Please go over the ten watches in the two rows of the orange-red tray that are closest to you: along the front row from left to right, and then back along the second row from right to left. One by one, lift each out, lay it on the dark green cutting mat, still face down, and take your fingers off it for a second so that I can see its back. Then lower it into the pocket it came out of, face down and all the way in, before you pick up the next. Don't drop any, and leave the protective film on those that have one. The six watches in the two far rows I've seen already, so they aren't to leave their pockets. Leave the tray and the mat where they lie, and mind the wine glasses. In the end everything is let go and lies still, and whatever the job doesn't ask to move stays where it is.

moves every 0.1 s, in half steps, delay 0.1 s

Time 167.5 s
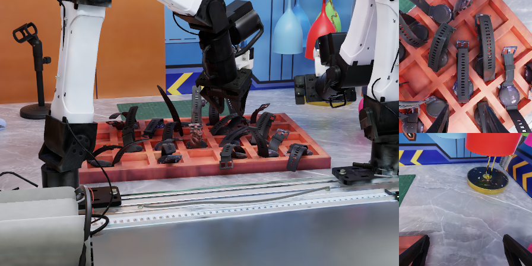C517 R573591635501543590600495502096 L521591579520588542587504451045

L495506505
L493506505
L493508505
L493508503
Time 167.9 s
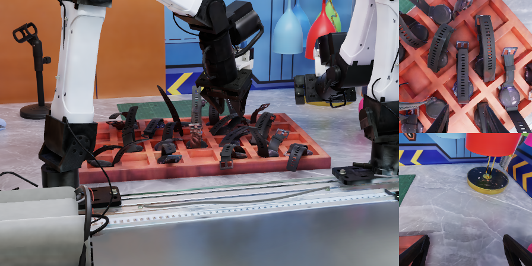C517 R573591635501543590600495502096 L521591579520588542587504452045

L496506501
hold
hold
hold
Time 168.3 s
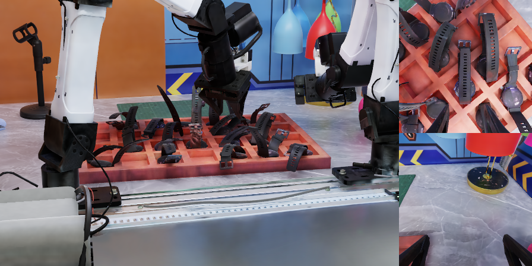C517 R573591635501543590600495502096 L520592579519589542588504452045

L499522506
L500540510
L500540510
L502536511
L508522512
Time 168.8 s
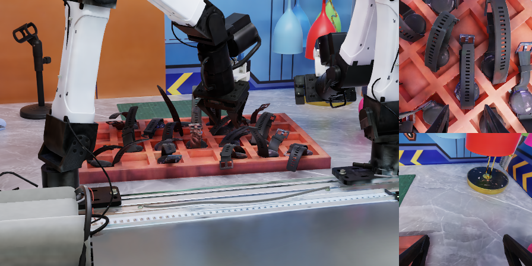C517 R573591635501543590600495502096 L519598580517590541588504453045

L510520512505500495500
L508514510
L506514509
L506510509
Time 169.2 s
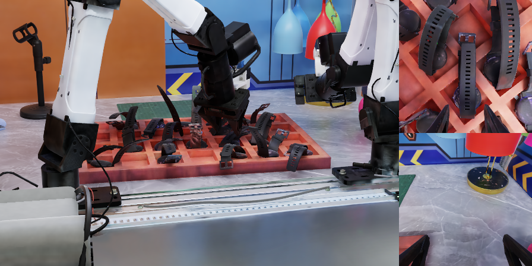C517 R573591635501543590600495502096 L520602581518589541588504453045

L506512509
L505512505
L503512505
L503512505
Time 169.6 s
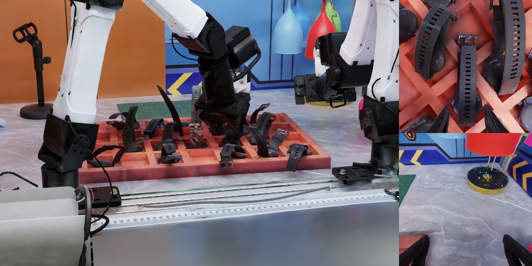C517 R573591635501543590600495502096 L520604582519589542588504453045

L503508505
L504506503
hold
hold
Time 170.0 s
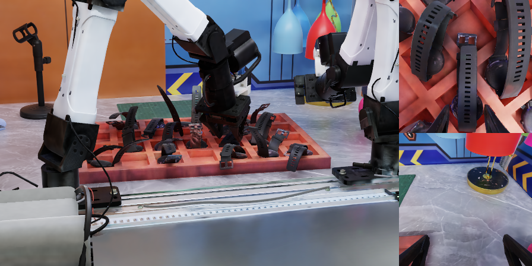C517 R573591635501543590600495502096 L520605582519589542588503453045

hold
hold
hold
L500500500500502500469
L500500500500502500469
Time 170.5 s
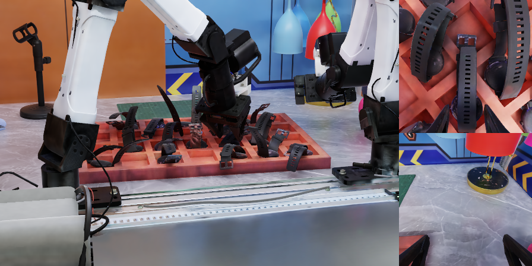C517 R573591635501543590600495502096 L521605582519588543588503453038

L500500500500502500484
hold
hold
hold
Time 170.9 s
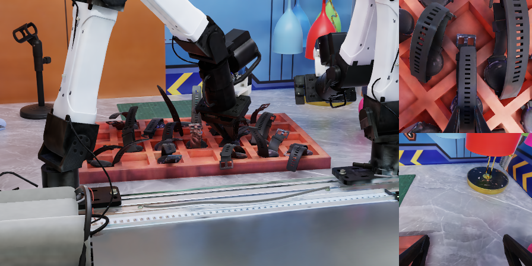C517 R573591635501543590600495502096 L521605582520588542588503452019

L509456508505500495506
L516414515510498490500
L512372514510498490500
L509332516510498488500
L506356511510500490500
L487364514505500495500
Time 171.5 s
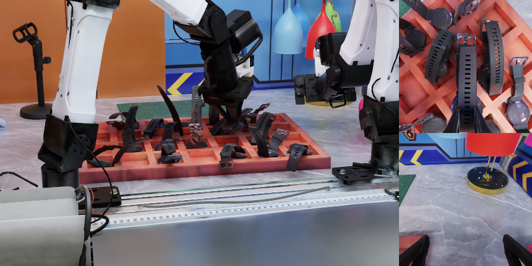C517 R573591635501543590600495502096 L523592585523586545588502452019

L471376515
L462378534495500507500
L459376550495500507500
L456410553495502507500
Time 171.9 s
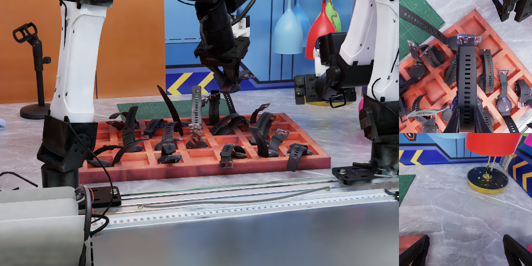C517 R573591635501543590600495502096 L520572591524585547589501453019

L453450551490504510500
L451484548490506512500
L458492554492506509500
L461492560497506504500
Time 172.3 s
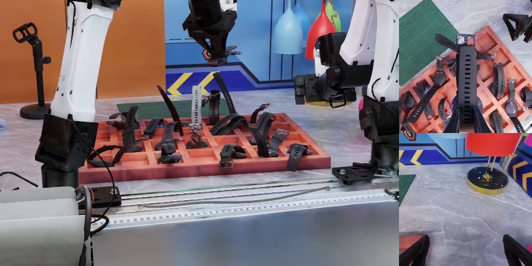C517 R573591635501543590600495502096 L513565603521587545589502455019

L464490565
L468490569502506498500
L469492572502506498500
L473496572502506498500
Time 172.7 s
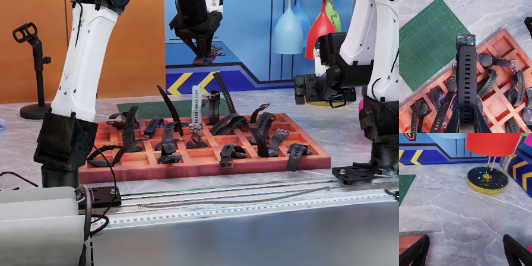C517 R573591635501543590600495502096 L505567615519588543589503455019

L473498570502506498500
L474504568502506498500
L472508566504506499500
L476516567504506499500
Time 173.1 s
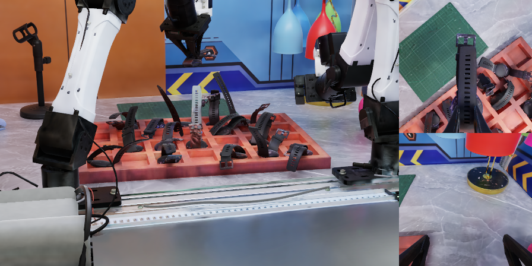C517 R573591635501543590600495502096 L500570627519588543589503455019

L478520567507506497500
L482526566507506495500
L485532564509504495500
L489534565509504495500
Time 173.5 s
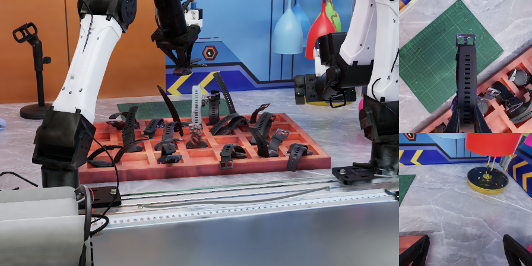C517 R573591635501543590600495502096 L494579636518589541589503454019

L493536566511504496500
L495538562511504494500
L494542558511504494500
L496544548509504495500
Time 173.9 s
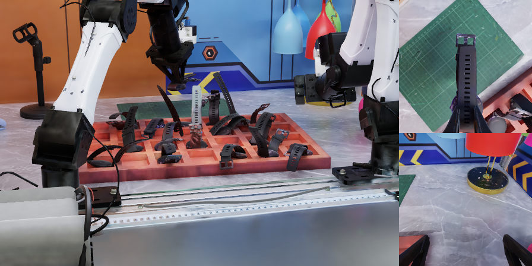C517 R573591635501543590600495502096 L490590644518589541589503454019

L498544536507504497500
L500538524503504496500
L503534515
L504528511
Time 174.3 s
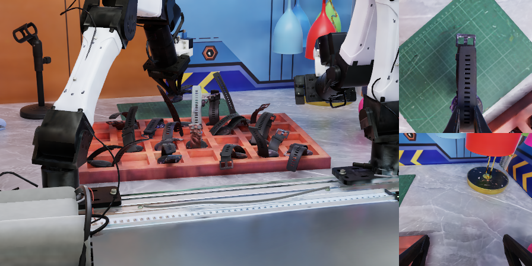C517 R573591635501543590600495502096 L488598648519589541588503453019

L505526509502502498500
L505520509
L506514509
L505514507
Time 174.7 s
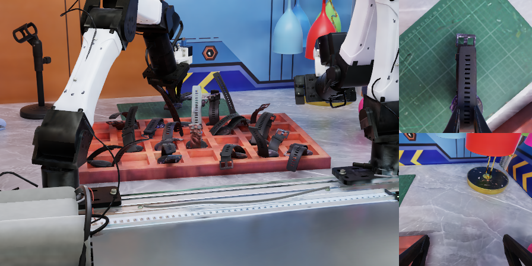C517 R573591635501543590600495502096 L488603648519589541588503453019

L505514507
L505516507
L505514507
L505508507
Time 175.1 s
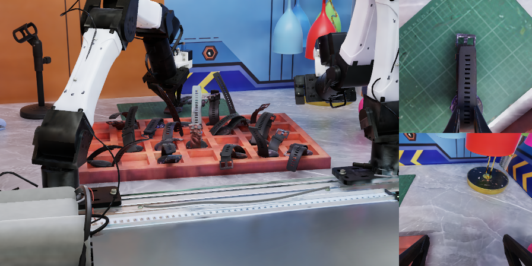C517 R573591635501543590600495502096 L488605648519589541588503453019

L505504507
L505500507
L505500507
L505500505
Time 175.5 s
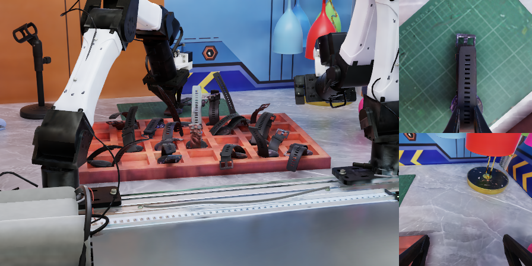C517 R573591635501543590600495502096 L488606649519589541588503453019

L505500505
L505498505
L503496505
L504496503
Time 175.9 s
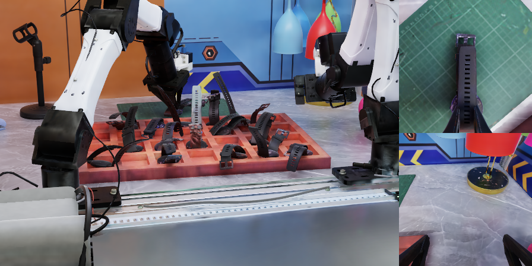C517 R573591635501543590600495502096 L488607649519589541588503453019

L504494503
L504494503
L502494502
L502494502
L502496502
L502496502
L502496502
L502496502
L502496502
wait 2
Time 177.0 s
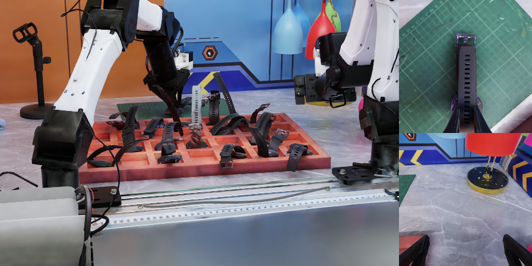C517 R573591635501543590600495502096 L488606649520588542588503452019

L500504498
L500504498
L500504498
hold
hold
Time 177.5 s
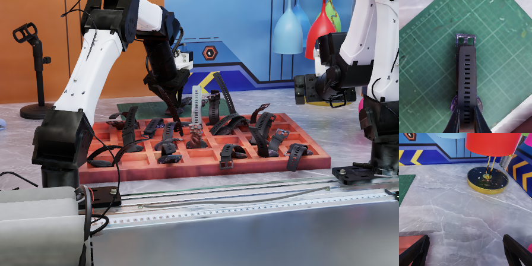C517 R573591635501543590600495502096 L488606650520588542588503452019

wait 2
L500500498498500500527
L500500498498500500527
L500500498498500500516
L499504496
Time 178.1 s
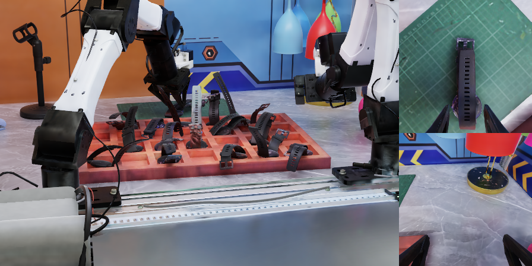C517 R573591635501543590600495502096 L489605650520588543588503452045

L497506493
L499506496
L501468504504500499515
L502432511513498496515
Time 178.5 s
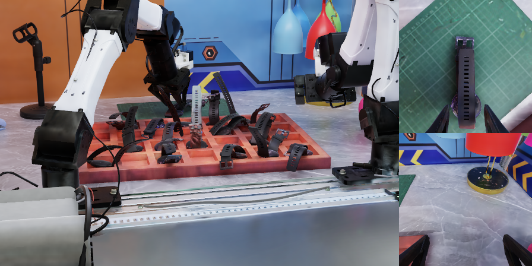C517 R573591635501543590600495502096 L489606649520589542588502452049

L501398504515498497523
L497372493515500497515
L494354487515500497508
L495346483517500495500
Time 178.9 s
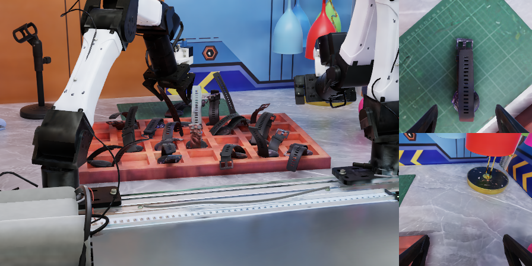C517 R573591635501543590600495502096 L488601649520588542588502452075

L496400489513500496500
L497460493506500499500
L498520500498498500500
L498552500494498501500
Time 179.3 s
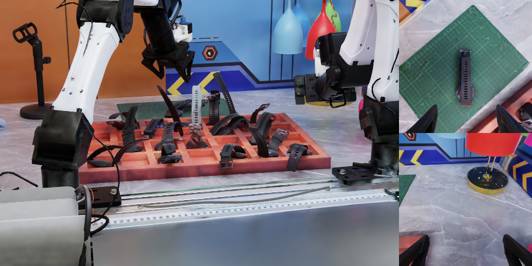C517 R573591635501543590600495502096 L489588648522586547588503452075

L498552500493498503500
L496566499493500503486
L498560502493500503486
L497554504496500501492
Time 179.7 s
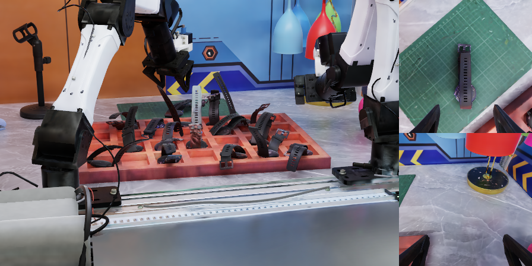C517 R573591635501543590600495502096 L488595648521588543588503452065

L499540506
L499530506500498500485
L499526506502498500485
L499528506502498500492
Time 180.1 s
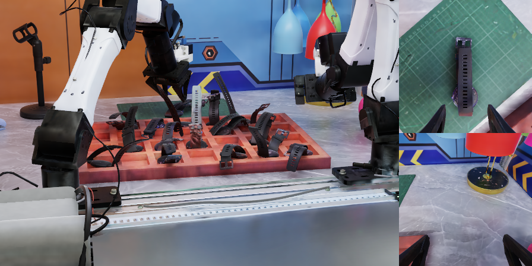C517 R573591635501543590600495502096 L488601648520589541588502452051

L499532504
L498528502
L500526502
L499526504
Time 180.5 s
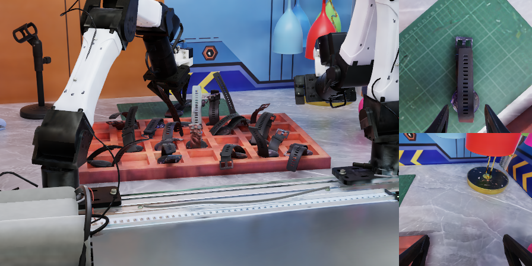C517 R573591635501543590600495502096 L489604649520589541588502452047

L499526504
L498524502
L498518500
L498514500
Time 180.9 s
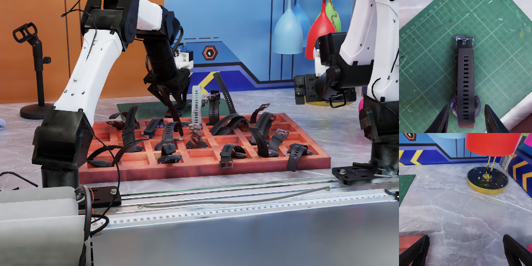C517 R573591635501543590600495502096 L489606649520589542588502452047

L498512500
L498510500
L498506500
hold
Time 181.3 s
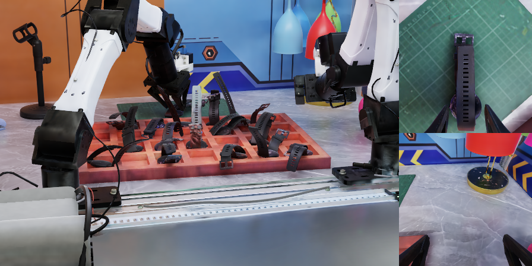C517 R573591635501543590600495502096 L489607649520589542588502452047

hold
hold
hold
hold
L500498500498500500468
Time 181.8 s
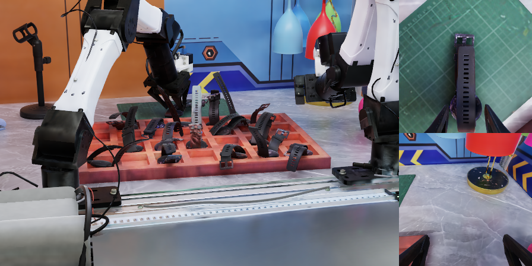C517 R573591635501543590600495502096 L489608649520588542588502453047

L500498500498502500468
L500498500498502500484
hold
hold
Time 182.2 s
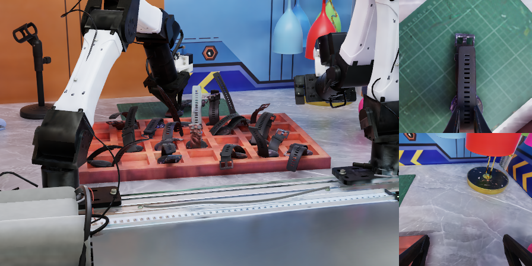C517 R573591635501543590600495502096 L488608649520589542588502453019

hold
L505454507509502497506
L512410512517502495500
L518370501517502495500
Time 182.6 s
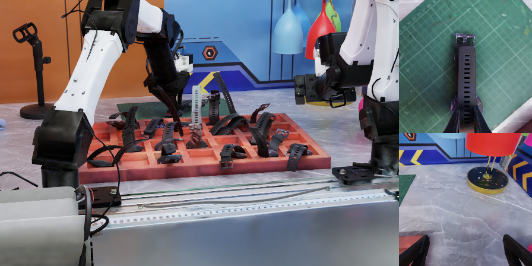C517 R573591635501543590600495502096 L488608649520589541588502453019

L526332490519504495500
L522344492519504495500
L524352468515502497500
L526374444507502497500
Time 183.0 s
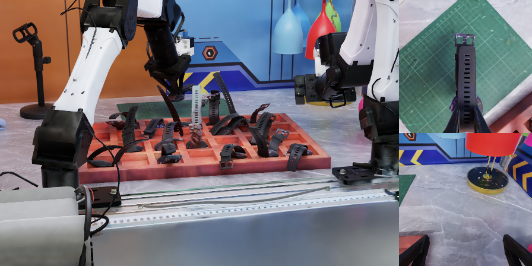C517 R573591635501543590600495502096 L490595649521587544588503452019

L528388424
L529392414500500500500
L530394412
L529396414
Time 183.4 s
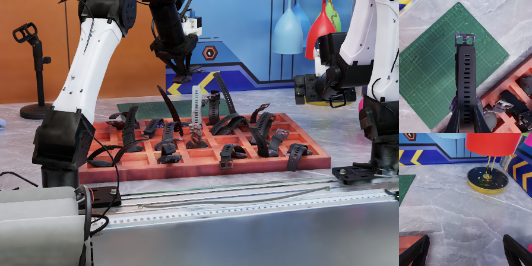C517 R573591635501543590600495502096 L495582639522588542587502450019

L527408415502498498500
L525416417
L525426417
L525434415
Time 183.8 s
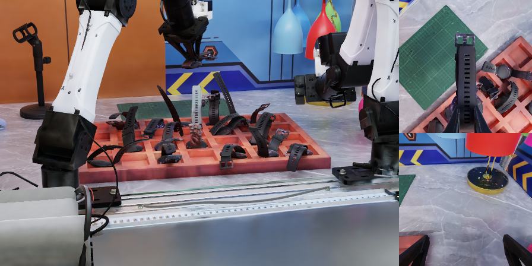C517 R573591635501543590600495502096 L501571627522588541586502449019

L525438413505498497500
L527438415507498497500
L529444416507498495500
L531450416509496495500
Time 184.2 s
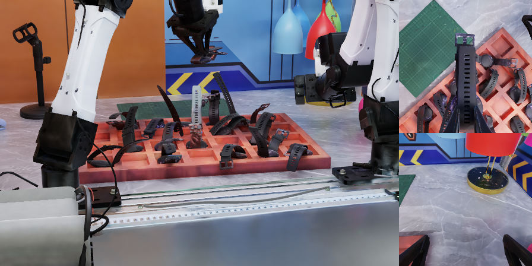C517 R573591635501543590600495502096 L506566614523589540585502448019

L533462416509496495500
L535470419509496494500
L533484427509494494500
L530494434512494492500
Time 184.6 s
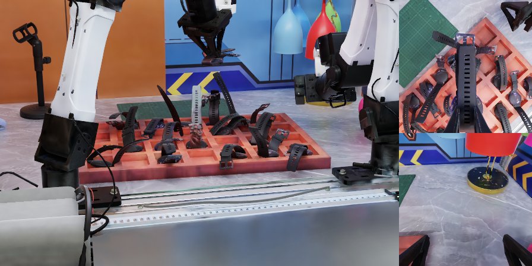C517 R573591635501543590600495502096 L513565600522590538584502446019

L526512446512494492500
L524524455514494490500
L524532470514494490500
L524536480516494489500
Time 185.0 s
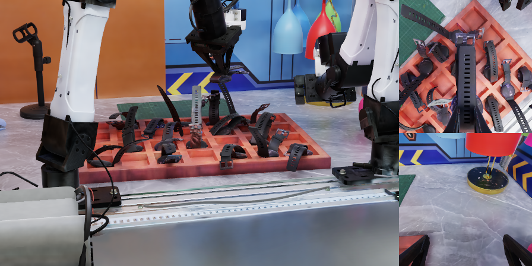C517 R573591635501543590600495502096 L516573588521591536584503446019

L522538492516492489500
L519542497514492488500
L516538503514492488500
L515534507512494490500
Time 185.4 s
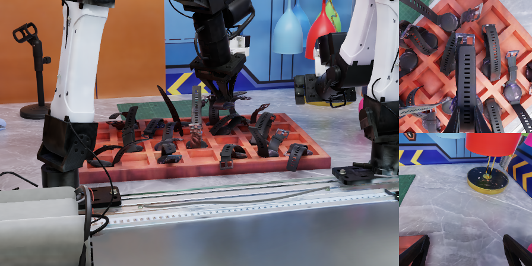C517 R573591635501543590600495502096 L518586584520591536584503447019

L513526508512494492500
L513522506511496494500
L511526504509496495500
L508526499507498497500
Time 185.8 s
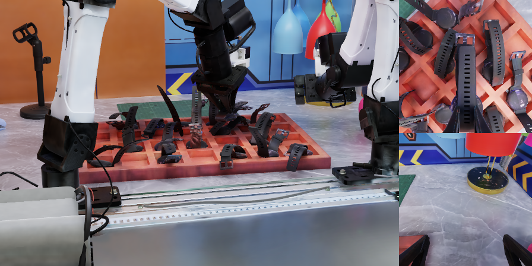C517 R573591635501543590600495502096 L519592584521590538585503448019

L506520501507498497500
L506514501507498497500
L506512503507498497500
L504514501507498497500
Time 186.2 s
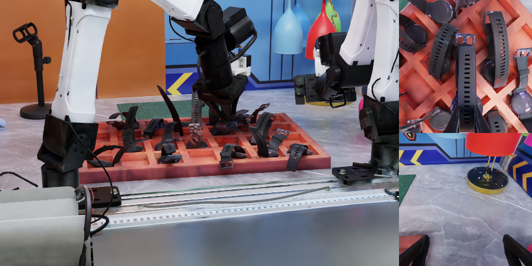C517 R573591635501543590600495502096 L519595583521590538585503448019

L502516500507498497500
L502514500507496497500
L504506501507498497500
L504500503507498497500
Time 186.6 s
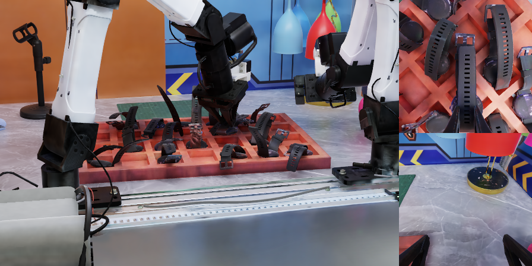C517 R573591635501543590600495502096 L520598583521590538585503448019

L502498502507498497500
L502498502506498499500
L500498500506498499500
hold
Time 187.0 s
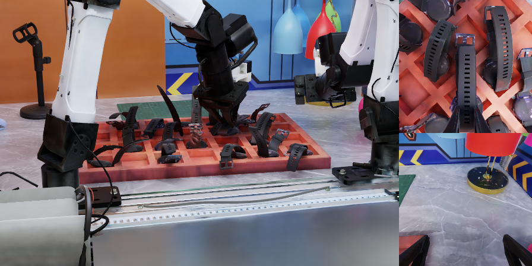C517 R573591635501543590600495502096 L520599583521589539585503448019

L500496500
L499492504
L501490504
L502490502
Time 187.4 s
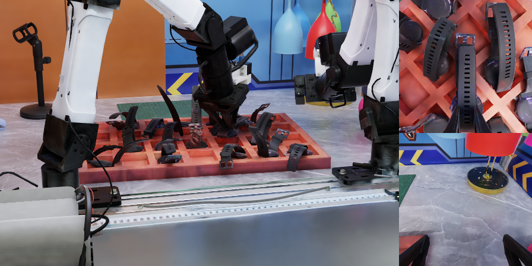C517 R573591635501543590600495502096 L520600583520589541586504449019

L500492500
L500492500
L500492500
L512490502501502496500
L523490506499506494500
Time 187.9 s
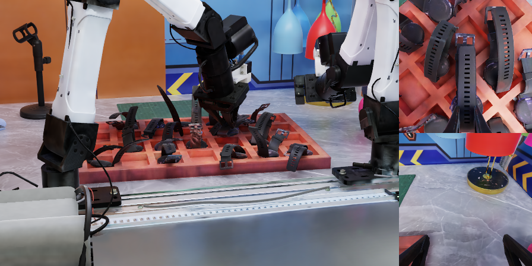C517 R573591635501543590600495502096 L520599583521589541586504449019

L518504501496506497500
L514512498496506499500
L509520495496506501500
L509522495496506501500
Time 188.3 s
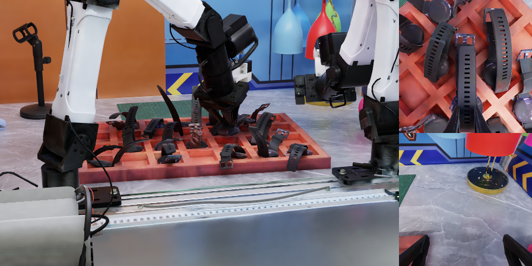C517 R573591635501543590600495502096 L520598583521589541586503449019

L507528493494506501500
L505536493493504503500
L502542490493504503500
L502542490493504503500
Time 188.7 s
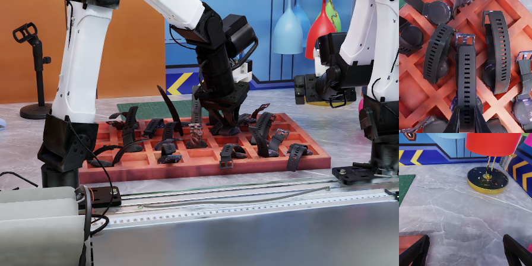C517 R573591635501543590600495502096 L521599584522588542586503449019

L504544490493504503500
L505542493493506503500
L507538495493506503500
L505534495493504503500
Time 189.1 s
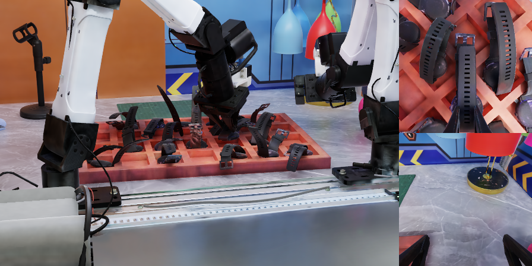C517 R573591635501543590600495502096 L520601583522588542586503448019

L505530493493504503500
L503528492493504503500
L503528492493504505500
L501528492493504505500
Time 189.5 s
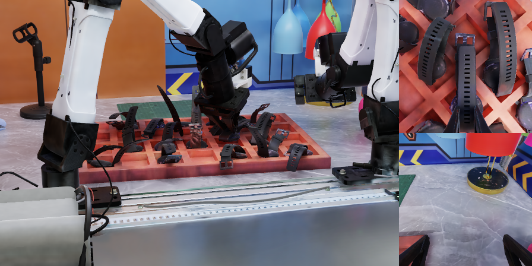C517 R573591635501543590600495502096 L521602583522588542586503448019

L501524492493504503500
L503512494
L503504496
hold
